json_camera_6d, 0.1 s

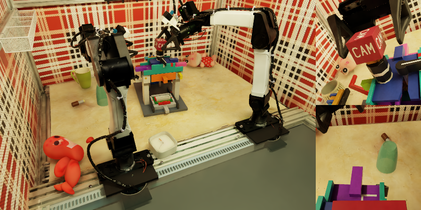R 14 -274 971, -88 48 1, -29 -56 78, 91. L -107 -238 906, 85 -23 48, 44 82 -38, 50. Camera 640, 0 -82 -58
{"right": {"position": [0.014, -0.274, 0.971], "rotation": [-0.377, -0.679, -0.629, -0.293, -0.558, 0.777], "gripper": 0.091}, "left": {"position": [-0.107, -0.238, 0.906], "rotation": [0.308, -0.530, -0.790, 0.435, 0.817, -0.378], "gripper": 0.050}}

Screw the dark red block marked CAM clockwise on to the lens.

{"right": {"position": [0.014, -0.274, 0.971], "rotation": [-0.378, -0.679, -0.629, -0.293, -0.557, 0.777], "gripper": 0.092}, "left": {"position": [-0.107, -0.238, 0.906], "rotation": [0.307, -0.531, -0.790, 0.436, 0.816, -0.380], "gripper": 0.050}}
